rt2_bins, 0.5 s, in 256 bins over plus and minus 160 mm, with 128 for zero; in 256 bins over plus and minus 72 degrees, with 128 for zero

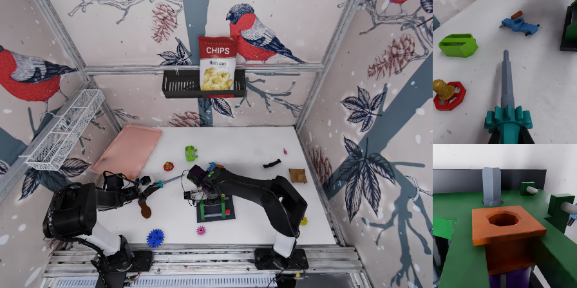R 238 -35 83, 25 3 -97, 96 10 25, 32. L 305 233 59, 51 -76 -41, -86 -45 -23, 17. Camera -127 -58 881, 64 0 -77, -1 -100 -1

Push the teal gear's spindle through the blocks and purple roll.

0 128 128 128 128 128 128 255 102 120 139 121 150 114 255
